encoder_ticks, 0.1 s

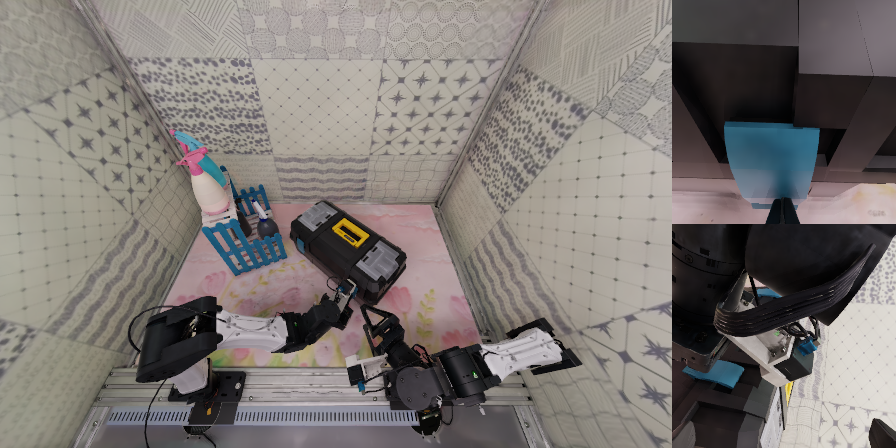R joints 104 19 28 -39 64 -63, 117 -141 227, 78 58 -24, 19 14 97, 93. L joints -70 103 47 28 -26 -13, 223 -107 93, 66 -60 -45, -67 -74 1, 0. Camera -47 -60 802, 64 -1 -77, 0 -100 0
3235,2270,2369,1608,2776,1336,93,1247,3220,2578,2364,1757,1902,0

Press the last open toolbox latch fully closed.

3235,2270,2369,1608,2776,1336,94,1261,3287,2573,2539,1737,1952,0
